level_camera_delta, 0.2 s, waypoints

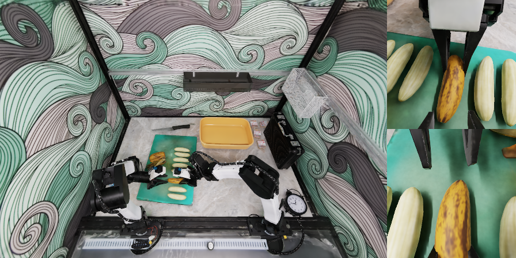R -68 864 354, -74 67 -4, -4 1 100, 24. L -152 829 349, 85 51 12, 14 0 -99, 30. Camera 892, 0 76 65, 100 0 0

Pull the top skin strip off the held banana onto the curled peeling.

R500500500500500500497 L517504505500517491501
